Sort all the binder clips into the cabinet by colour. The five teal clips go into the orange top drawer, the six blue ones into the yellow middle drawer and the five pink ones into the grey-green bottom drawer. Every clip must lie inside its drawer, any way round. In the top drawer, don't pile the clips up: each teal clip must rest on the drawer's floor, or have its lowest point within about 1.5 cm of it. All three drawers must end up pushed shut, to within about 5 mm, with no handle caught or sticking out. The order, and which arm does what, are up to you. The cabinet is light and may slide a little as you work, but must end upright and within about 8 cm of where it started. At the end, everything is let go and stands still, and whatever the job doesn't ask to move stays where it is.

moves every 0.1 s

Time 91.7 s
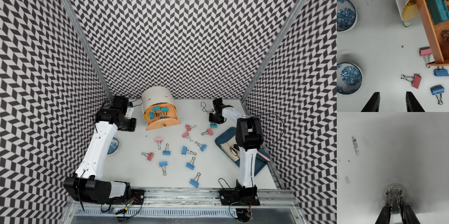C551 R586719402504594533599501485020 L449660353503591541600501491031

R500501499500500500489 L502495498503500498500
R500501499500500500489 L503495498503501499500
R500501499500500500489 L503495498503501499500
R499485494 L502495498503500499500
R498469489 L502495498503500499500
R496453485 L502495498503501499500
R495438482 L502495498503501499500
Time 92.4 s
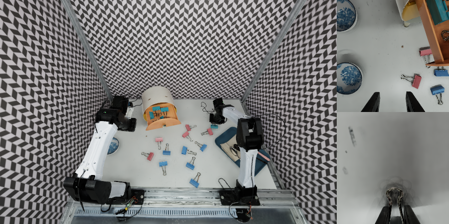C551 R587718399505596529599500484019 L449660353503591541600501491031

R478427487505497505490 L502495498503500499500
R462422492509495509490 L503495498503500498500
R465438498509495509490 L502495498503500499500
R455442498510494512490 L503495498503501499500
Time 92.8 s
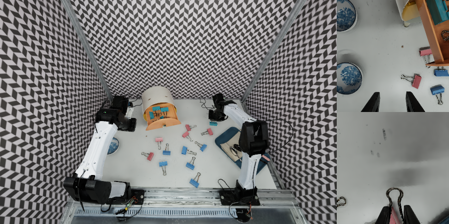C551 R579701395500595532599504488019 L449660353503591541600501491031

R449444498510493515490 L502495498503501499500
R440438497511492518490 L502495498503501499500
R451443500511493515490 L503495498503500499500
R449437500513493517490 L503495498503500499500
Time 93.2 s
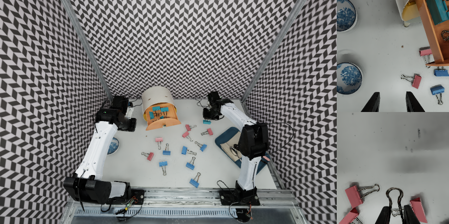C551 R564693393488593536599515495019 L449660353503591541600501491031

R448435499514493518490 L502495498503501499500
R439430498515492519490 L502495498503501499500
R450437501514493516490 L502495498503501499500
R447433502516493517490 L502495498503500499500
